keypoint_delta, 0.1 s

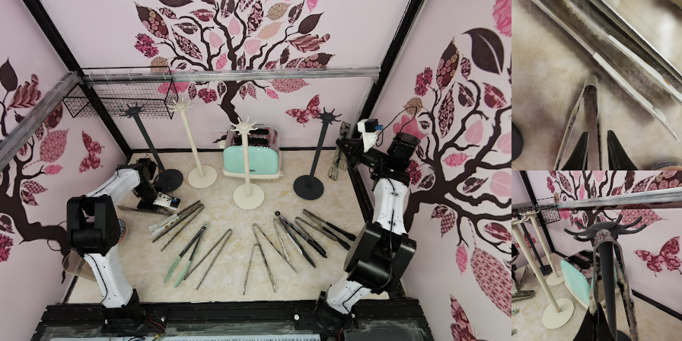R 268 534 556, -69 9 72, 72 12 68, 3. L -416 832 486, 0 100 0, -16 0 -99, 19. Camera 883, -1 77 64, 100 2 0

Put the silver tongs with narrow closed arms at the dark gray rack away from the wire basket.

R514479501501492502495485497 L500500500501500505499500496
